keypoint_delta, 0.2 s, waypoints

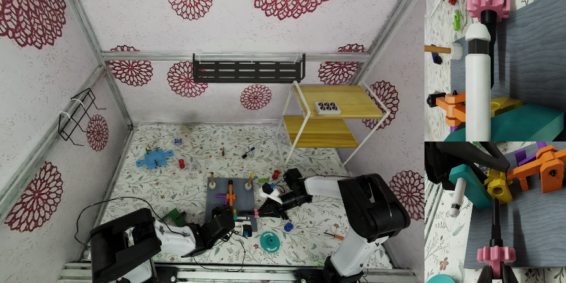R 188 782 291, -84 50 -20, 1 39 92, 12. L 60 783 289, 46 59 66, -4 76 -65, 39. Camera 833, -1 76 65, 100 1 0

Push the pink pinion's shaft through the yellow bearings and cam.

R497499499501507513501497490 L499500500503469525500528474
